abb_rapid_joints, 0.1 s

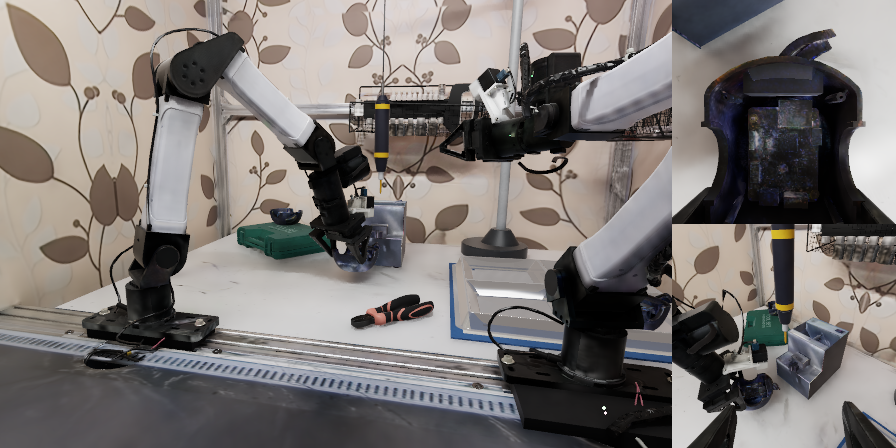R joints 12 46 34 2 -34 -5, 273 -153 289, 68 72 -14, 72 -69 -2, 66. L joints -40 101 64 -31 -6 -10, 317 64 65, 36 -18 -92, -47 -88 -1, 76. Camera -508 -114 287, 96 23 -18, 24 -97 0
T_ROB_R: MoveAbsJ [11.6,45.9,34.3,1.8,-34.1,-4.9], vmax, fine, tool0;
T_ROB_R: g_MoveTo 66.3;
T_ROB_L: MoveAbsJ [-39.7,101.4,64.1,-30.8,-6.0,-10.2], vmax, fine, tool0;
T_ROB_L: g_MoveTo 76.0;

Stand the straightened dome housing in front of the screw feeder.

T_ROB_R: g_MoveTo 66.1;
T_ROB_L: MoveAbsJ [-40.2,103.4,62.7,-26.8,-5.2,-8.8], vmax, fine, tool0;
T_ROB_L: g_MoveTo 61.7;
